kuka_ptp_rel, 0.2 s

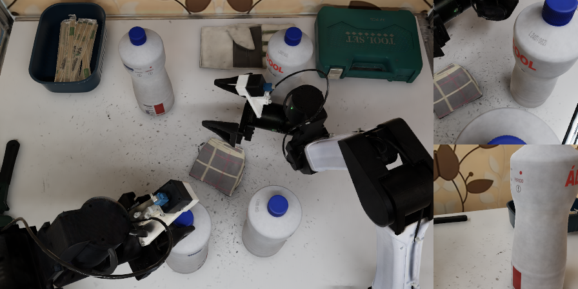R joints 23 124 57 70 -53 3, 400 8 146, 24 97 3, 97 -24 -2, 90. L joints -65 51 58 -47 -4 -3, 134 58 268, 39 -67 -63, -86 -50 0, 30. Camera -1 -2 854, 40 1 -92, 0 -100 -1

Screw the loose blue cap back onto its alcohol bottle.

L: PTP_REL {A1 0.27, A2 -0.59, A3 -1.46, A4 0.99, A5 0.19, A6 0.16}
L: GRIP(13.1)
